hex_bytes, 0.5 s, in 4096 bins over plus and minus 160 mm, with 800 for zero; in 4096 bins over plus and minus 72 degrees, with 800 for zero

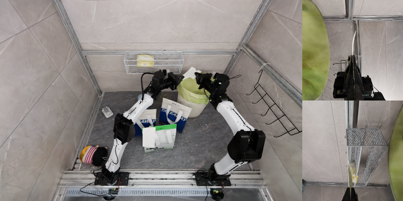R 289 489 643, -41 -1 91, 3 100 3, 1. L 194 494 614, 90 -5 43, -5 -100 -2, 0. Camera 887, 0 76 65, 100 1 0

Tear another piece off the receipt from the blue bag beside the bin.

8027F97FF8058027FEFFF8207F88048068137FAA36
